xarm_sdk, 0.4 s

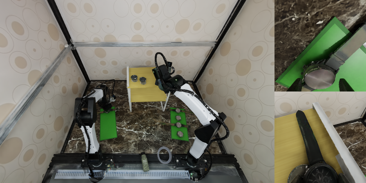R 426 -132 351, 81 -23 -54, -29 -96 -2, 47. L 374 310 32, -2 0 -100, -61 -79 1, 50. Camera -119 53 876, 64 0 -77, 0 -100 1
right.set_servo_cartesian([425.9, -131.6, 351.4, -178.3, -57.2, -18.0])
right.set_gripper_position(423)
left.set_servo_cartesian([374.4, 310.3, 31.8, 179.2, 0.6, -37.8])
left.set_gripper_position(452)

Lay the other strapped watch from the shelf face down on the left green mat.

right.set_servo_cartesian([391.6, -127.4, 405.9, -169.9, -62.8, -23.8])
right.set_gripper_position(375)
left.set_servo_cartesian([365.2, 294.1, 95.9, 179.5, -4.1, -36.1])
left.set_gripper_position(449)
